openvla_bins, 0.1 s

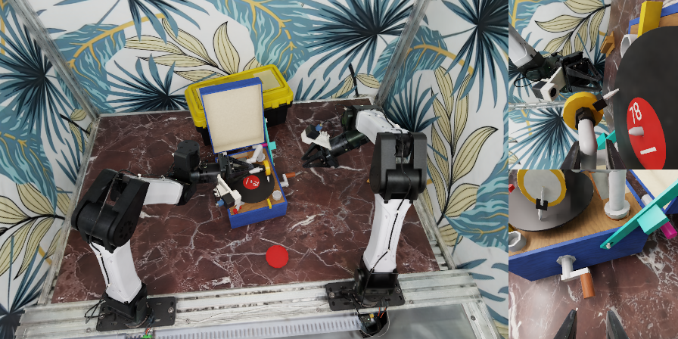R 164 -25 937, -80 41 44, -3 -75 66, 28. L -17 2 880, 97 -7 21, -13 61 78, 23. Camera 882, -1 -55 -84

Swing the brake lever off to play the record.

128 128 128 128 128 128 75 121 128 124 124 127 119 60
